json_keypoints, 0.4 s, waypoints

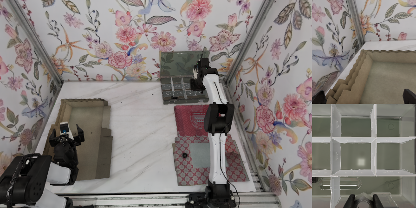R 591 -360 105, 43 -4 -90, -3 -100 3, 23. L 356 341 139, 95 31 -8, 29 -94 -20, 95. Camera -108 -28 900, 60 -8 -79, -11 -99 2
{"right": {"points": [539.2, -355.3, 213.4, 592.0, -338.4, 104.8, 590.7, -381.6, 106.1]}, "left": {"points": [242.3, 303.3, 149.5, 372.5, 287.1, 127.8, 339.3, 394.3, 151.0]}}

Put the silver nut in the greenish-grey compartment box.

{"right": {"points": [540.0, -355.8, 142.2, 594.6, -342.1, 34.5, 593.4, -380.0, 35.8]}, "left": {"points": [242.3, 303.4, 149.5, 372.5, 287.1, 127.9, 339.3, 394.3, 151.1]}}
